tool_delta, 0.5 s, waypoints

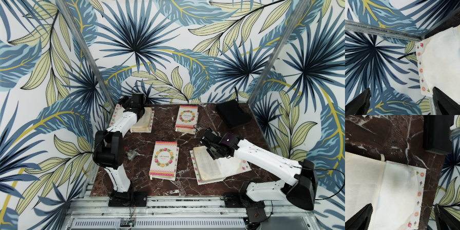R 248 705 362, 31 80 51, 80 -51 32, 90. L -324 651 634, -70 37 61, 42 90 -7, 90. Camera 879, -2 77 64, 100 3 0

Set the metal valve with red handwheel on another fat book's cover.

R537443483512510500499 L494500499500497499501
